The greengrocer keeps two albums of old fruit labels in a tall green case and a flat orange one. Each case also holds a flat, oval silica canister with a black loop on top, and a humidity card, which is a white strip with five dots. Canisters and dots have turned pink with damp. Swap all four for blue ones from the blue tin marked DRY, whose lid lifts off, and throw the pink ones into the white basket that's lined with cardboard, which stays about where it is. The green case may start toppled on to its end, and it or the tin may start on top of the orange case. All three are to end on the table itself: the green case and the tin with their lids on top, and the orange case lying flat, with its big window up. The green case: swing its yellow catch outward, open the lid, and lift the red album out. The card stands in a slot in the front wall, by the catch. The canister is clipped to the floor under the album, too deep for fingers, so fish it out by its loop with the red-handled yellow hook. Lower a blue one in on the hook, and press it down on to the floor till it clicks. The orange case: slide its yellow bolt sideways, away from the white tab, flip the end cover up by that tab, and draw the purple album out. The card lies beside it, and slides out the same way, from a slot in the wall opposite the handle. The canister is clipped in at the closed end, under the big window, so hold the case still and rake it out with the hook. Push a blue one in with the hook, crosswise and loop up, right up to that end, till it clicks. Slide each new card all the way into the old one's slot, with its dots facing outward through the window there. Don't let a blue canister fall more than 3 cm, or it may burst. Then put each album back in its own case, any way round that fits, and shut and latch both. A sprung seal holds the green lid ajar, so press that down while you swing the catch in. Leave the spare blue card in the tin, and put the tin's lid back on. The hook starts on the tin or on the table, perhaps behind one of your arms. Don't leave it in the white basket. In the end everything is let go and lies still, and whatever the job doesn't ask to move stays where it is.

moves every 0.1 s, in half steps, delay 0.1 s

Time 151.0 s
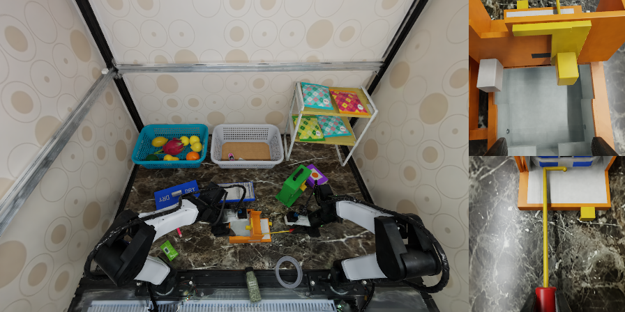C551 R562713324438578492491503599016 L505708326559581500499500400065

R446500511507510505490 L495506497
R445498513507510505490 L493506495
R447498514508508503490 L493506495
R447498514508508503490 L493506495
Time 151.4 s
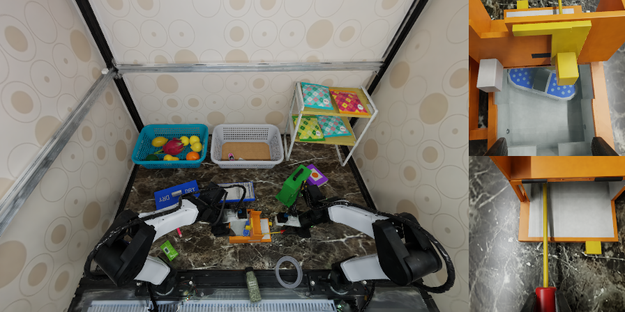C551 R553713323438578491491505599016 L505708326559581500499500400065

R450498516509508504490 L493506495
R461498517509508504490 L495506497
R468500519509508504490 L495506497
R469500520508508506490 L493506495
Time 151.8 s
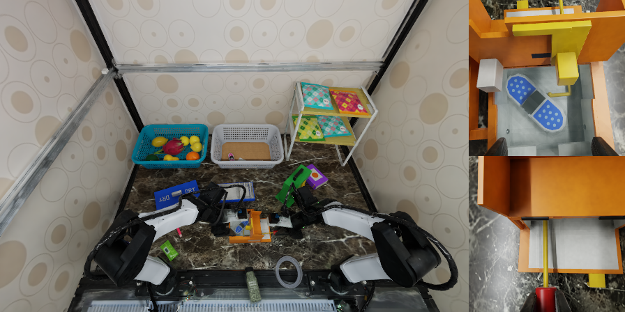C551 R546713323438578491492504600016 L505708326559581500499500400065

R470500518508506506490 L493506495
R473500518509504504490 L493506495
R476498517509504504490 L493506495
R477498518508504503490 L495506497
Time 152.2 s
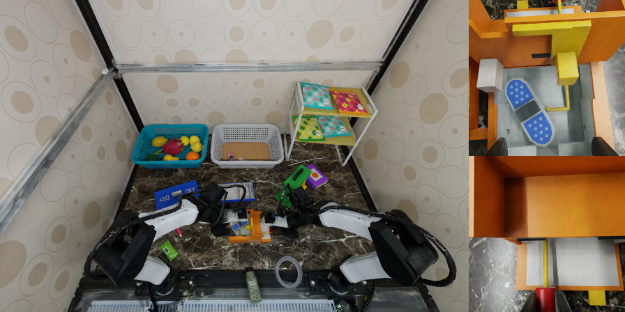C551 R542713323438578492493505600015 L505708326559581500499500400065

R477498518508504503490 L493506495
R477498518509504501490 L495506497
R485498519510502502490 L493506495
R489498519510502502490 L493506495
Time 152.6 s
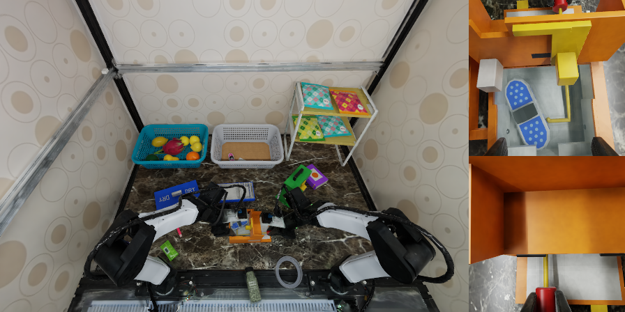C551 R539714322438578492493505600015 L505708326559581500499500400065

R494498520510504502490 L495506497
R494498520509504501490 L493506495
R494498520510502502490 L495506497
R496498519510502502490 L495506497
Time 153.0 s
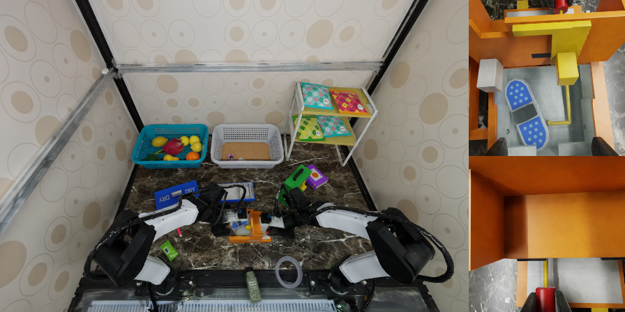C551 R539714323438578492494505600015 L505708326559581500499500400065

R496498519509502501490 L493506495
R497496515508502503490 L493506495
R497498508 L495506497
R497496505 L495506497
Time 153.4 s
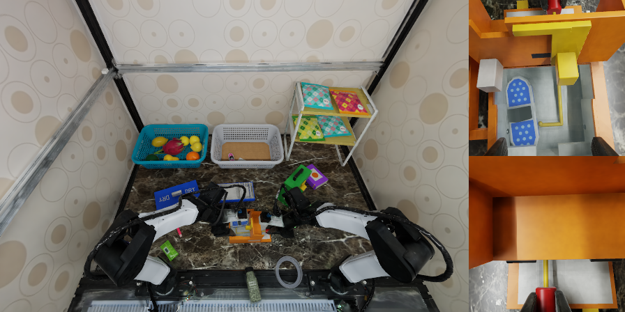C551 R539714324438578495494502600016 L505708326559581500499500400065

R498496503 L495506497
R498498503 L495506497
R498498503 L495506497
R497498501 L495506497
R497496501 L493506495
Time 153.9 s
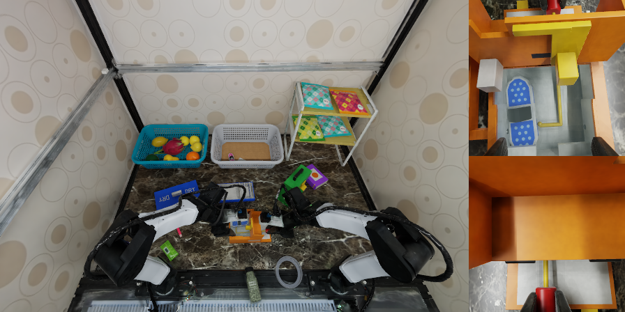C551 R539714324437578495494501600015 L505708326559581500499500400065

R497496501 L495506497
R499496502 L495506497
R499496502 L493506495
R497496501 L493506495
R497496501 L495506497
R497496501 L495506497
R499496502 L495506497
L493506495
R499496502 L495506497
R497496501 L493506495
R509496501 L493506495
R520498502 L493506495
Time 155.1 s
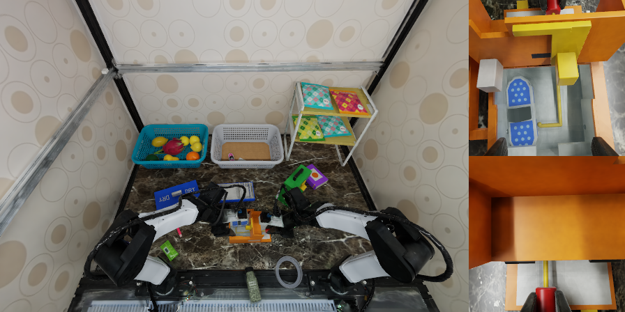C551 R538714325437578496494501600015 L505708326559581500499500400065

R532498500 L495506497
R540502498 L493506495
R533504498 L493506495
R523508499497500493490 L493506495
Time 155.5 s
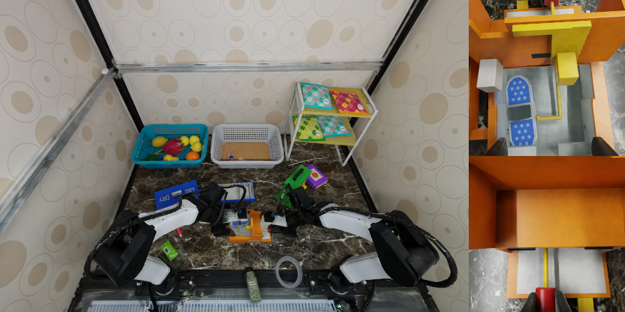C551 R541712325434575497494499600015 L505708326559581500499500400065

R517512493496500492490 L493506495
R516512491494500491490 L493506495
R506512492494500491490 L493506495
R498512492494500491490 L493506495
R491512492496500492490 L493506495
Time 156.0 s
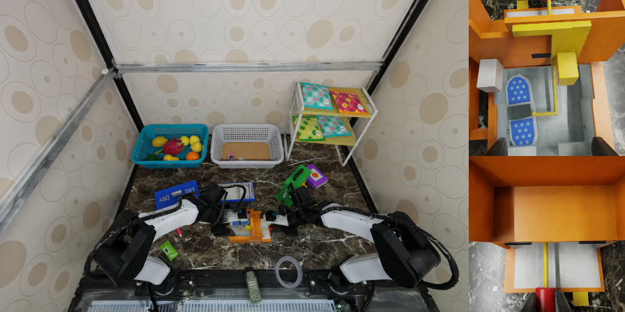C551 R542712326434575497494498600016 L505708326559581500499500400065

R487510494495502494490 L493506495
R489510495495502494490 L493506495
R488510496495502494490 L493506495
R486512495493500495490 L493506495
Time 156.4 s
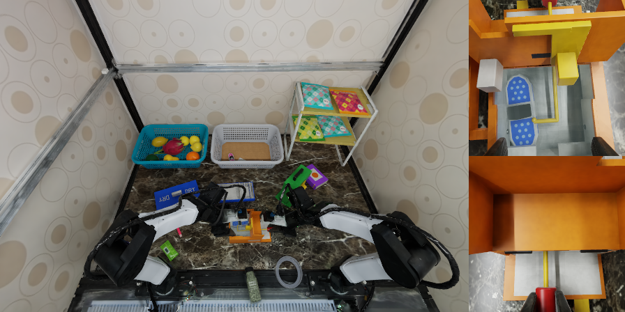C551 R540712326435576498495498600016 L505708326559581500499500400065

R486512495492500494490 L493506495
R491510496492500494490 L495506497
R496510495493500493490 L493506495
R499510494493500493490 L493506495
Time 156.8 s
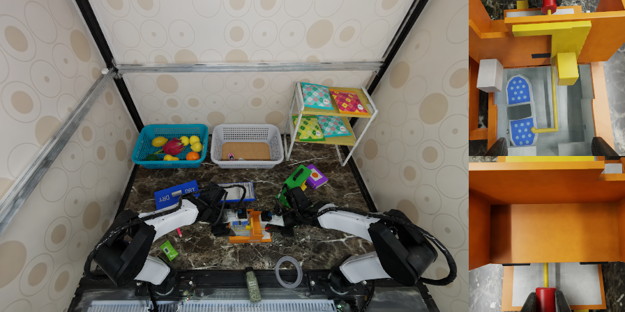C551 R538712326435576498495498600016 L505708326559581500499500400065

R500510493495500494490 L495506497
R502512494495500494490 L493506495
R502512494495500494490 L493506495
R502512494495500494490 L493506495
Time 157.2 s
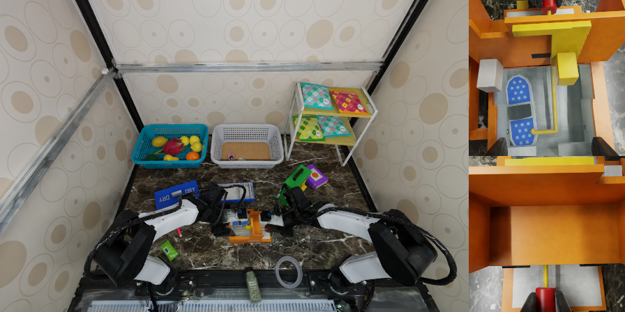C551 R537712326435576498495498600016 L505708326559581500499500400065

R505512493495500494490 L493506495
R507512493495500494490 L493506495
R508510491495500494490 L495506497
R508510491495500494490 L495506497
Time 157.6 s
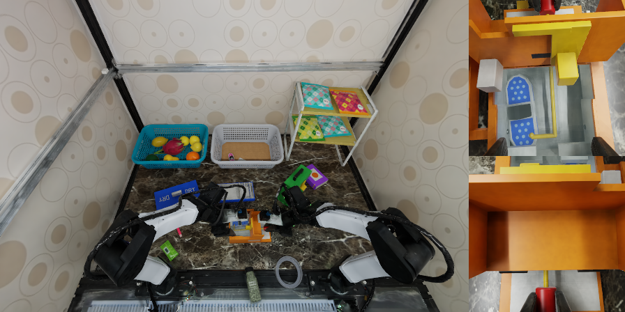C551 R537712326435576498494498600016 L505708326559581500499500400065

R511510491495500494490 L493506495
R511510491496500495490 L495506497
R510510490496500495490 L493506495
R508510491 L495506497
R507510493 L493506495
R507510493 L493506495
R507510493 L493506495
R507510493 L495506497
R507508493 L493506495
R507508493 L493506495
R507508493 L493506495
R507508493 L495506497
R507508493 L493506495
R507508493 L493506495
R507506493 L495506497
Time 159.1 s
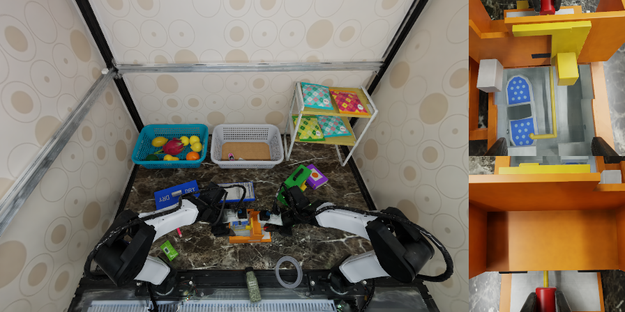C551 R537712326435576497494499600016 L505708326559581500499500400065

R505506493 L495506497
R503504495 L493506495
R502502497 L495506497
L495506497
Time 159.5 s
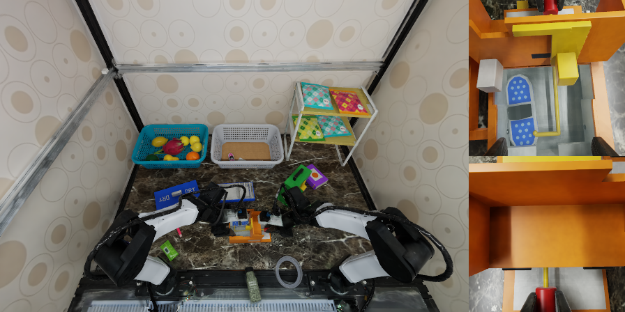C551 R537713325436577496494500600016 L505708326559581500499500400065

L493506495
L495506497
R488486514504500508490 L495506497
R481480521508502510490 L493506495
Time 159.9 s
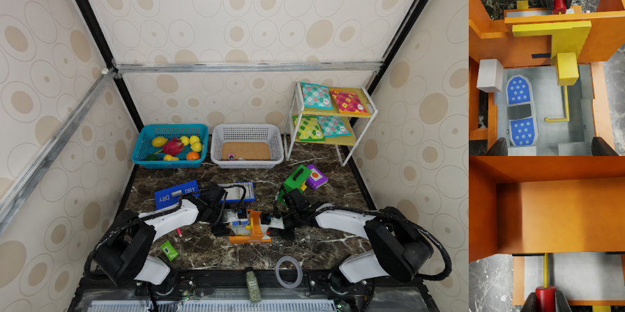C551 R540716323440580493494504600016 L505708326559581500499500400065

R482480519508500510490 L495506497
R495480518508500510490 L493506495
R508480520508500510490 L493506495
R517482517508500510490 L495506497
R524482512506498509490 L495506497
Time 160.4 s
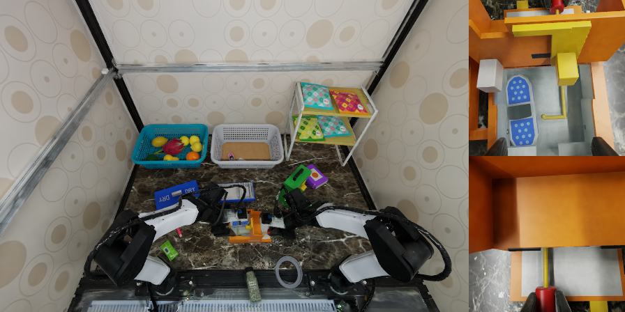C551 R541716324440580494495504600016 L505708326559581500499500400065

R513482506506496509490 L495506497
R501482503506496509490 L493506495
R493482503506496509490 L493506495
R492482502506496509490 L495506497
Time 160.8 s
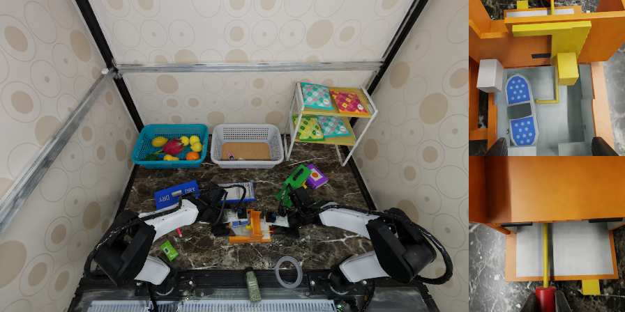C551 R545715325440580495496504600016 L505708326559581500499500400065

R480482501506496509490 L493506495
R472482502506496509490 L493506495
R465482505506498509490 L493506495
R463482508508500510490 L493506495
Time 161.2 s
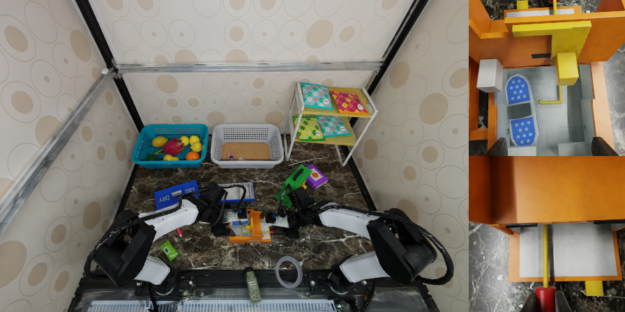C551 R544715324440580494495504600016 L505708326559581500499500400065

R465482515508502510490 L493506495
R466482518508502510490 L493506495
R465482519508502510490 L493506495
R462482520508502510490 L495506497
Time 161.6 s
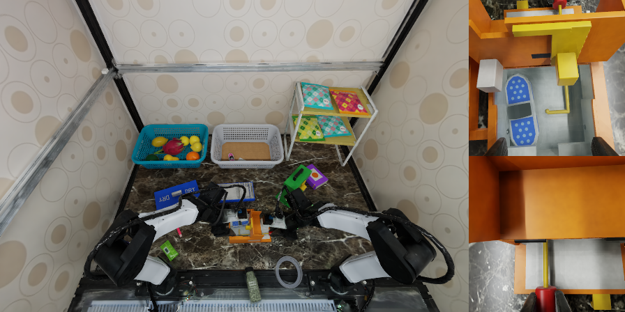C551 R542715322440580493494504600016 L505708326559581500499500400065

R468482522508502510490 L495506497
R472482522508502510490 L495506497
R477482523508502510490 L493506495
R477482523508502510490 L493506495
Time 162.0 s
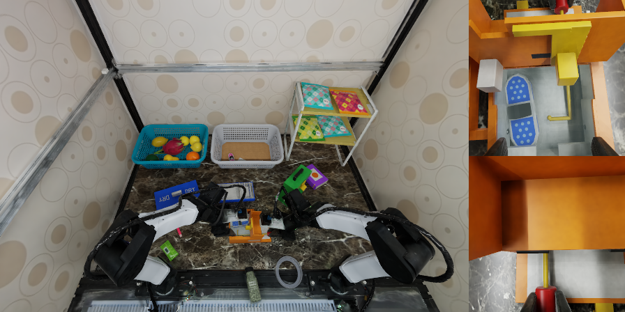C551 R540715322440580493494504600016 L505708326559581500499500400065

R477482523508502510490 L495506497
R477482523508502510490 L493506495
R478482521508500510490 L493506495
R480482518506500509490 L493506495
R486486513504500508490 L493506495
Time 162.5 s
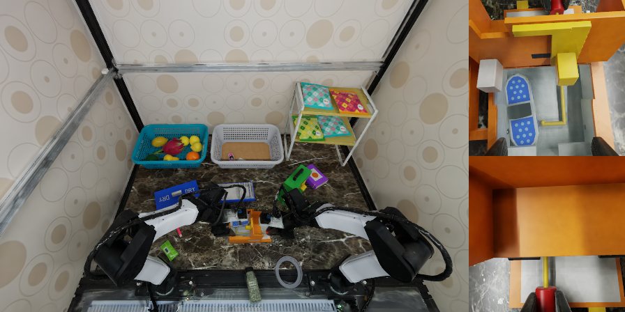C551 R539715324439579495495502600015 L505708326559581500499500400065

R491490506 L495506497
R492492504 L493506495
R494492505 L493506495
R495494504 L495506497
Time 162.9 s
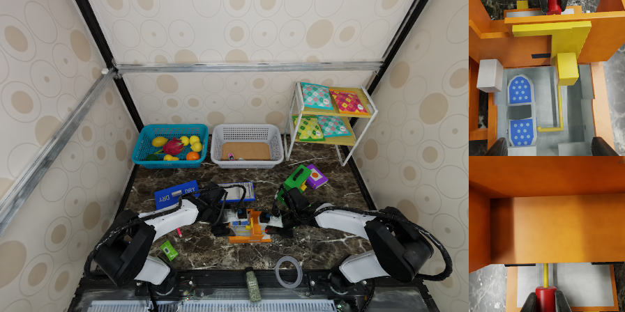C551 R538714324438578496495501600016 L505708326559581500499500400065

R496496502 L495506497
R501500496 L495506497
R503502492 L493506495
R503502492 L495506497
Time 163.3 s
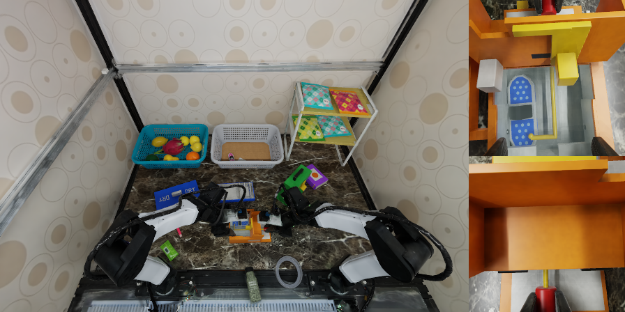C551 R537713326436577497495500600015 L505708326559581500499500400065

R503502492 L493506495
R505502493 L495506497
R505504493 L495506497
R505504493 L495506497
R503502495 L493506495
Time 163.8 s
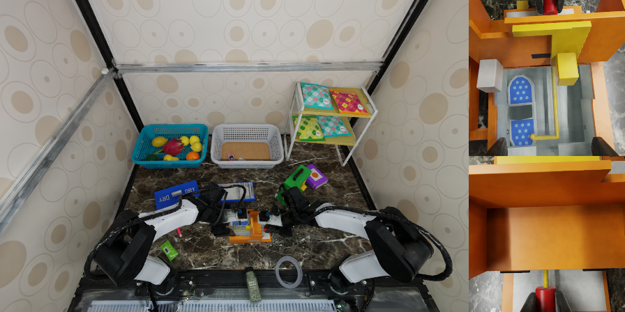C551 R537713325436577497495500600015 L505708326559581500499500400065

R503502495 L493506495
R502502497 L493506495
L493506495
L493506495
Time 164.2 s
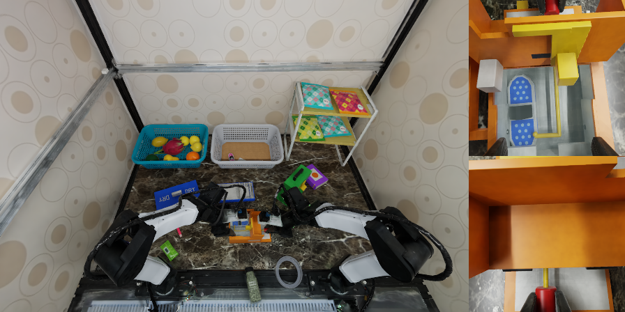C551 R537713325437577496495501600015 L505708326559581500499500400065

L495506497
R514500500 L495506497
R527500499503498499490 L493506495
R537502499 L493506495
R543502498 L493506495
R531506490 L493506495
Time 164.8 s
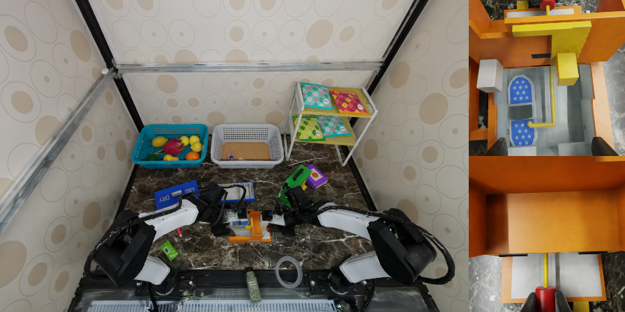C551 R540713326436577497496500600015 L505708326559581500499500400065

R519506486 L493506495
R510506485 L495506497
R506506487 L493506495
R497504486 L493506495
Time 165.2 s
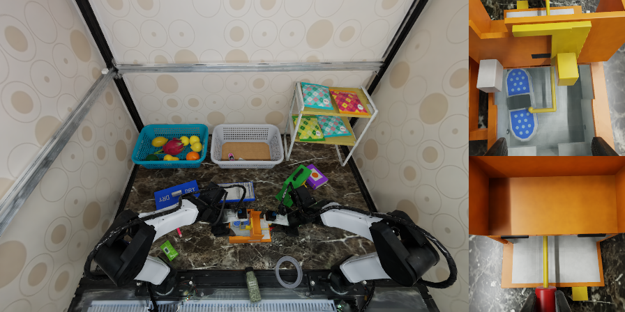C551 R543713326436577497494499600016 L505708326559581500499500400065

R487504484 L495506497
R480502484 L495506497
R473500486 L493506495
R493500495 L493506495
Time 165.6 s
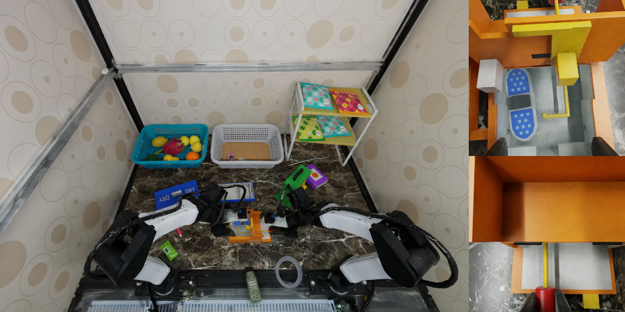C551 R541713323437577494492501600016 L505708326559581500499500400065

R512500504502506497490 L495506497
R541500511502506494490 L495506497
R560502515501504491490 L495506497
R570504512502500490490 L493506495
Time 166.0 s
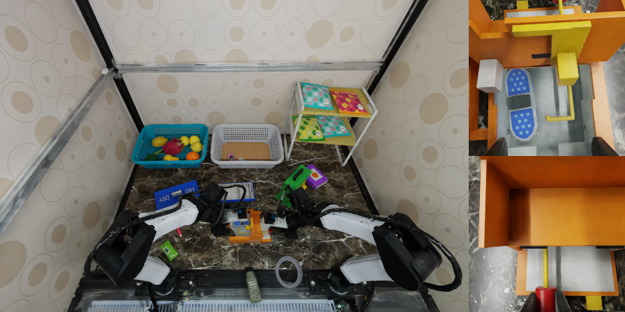C551 R543712323436577496494500600015 L505708326559581500499500400065

R566504507501494491490 L493506495
R543500501502490494490 L495506497
R533498508501488496490 L495506497
R523496516501486496490 L495506497
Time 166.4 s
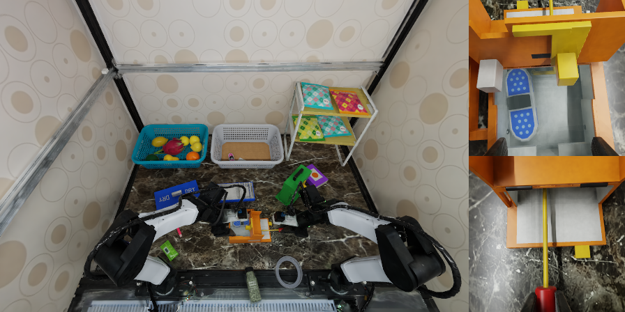C551 R553713325440580497495500600015 L505708326559581500499500400065

R517498517499488497490 L493506495
R512504518498492496490 L495506497
R505504513497492498490 L493506495
R503504517497494498490 L493506495
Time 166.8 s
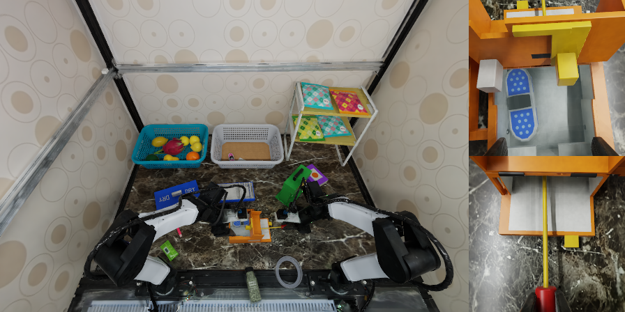C551 R555713328441581495490499600016 L505708326559581500499500400065

R501502513 L495506497
R501502513 L493506495
R501504513 L493506495
R500504517497498498490 L495506497
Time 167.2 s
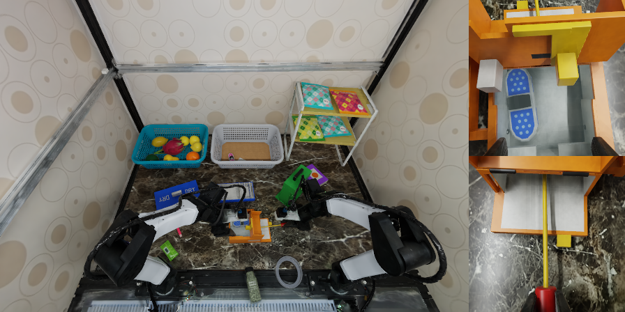C551 R555713331442581494488499599016 L505708326559581500499500400065

R500504517 L495506497
R501502513 L493506495
R502502508 L493506495
R502504504 L495506497
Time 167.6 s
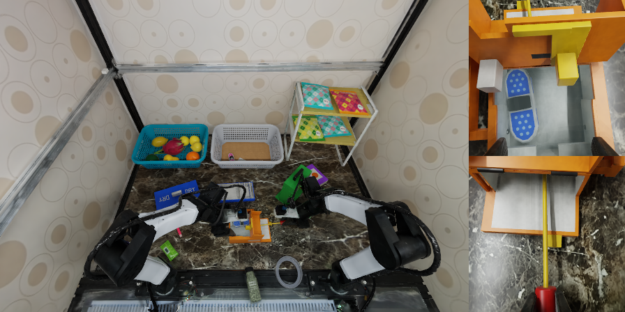C551 R555713333442581494487498599016 L505708326559581500499500400065

R501504503 L495506497
R502504501 L495506497
R502504501 L495506497
L493506495
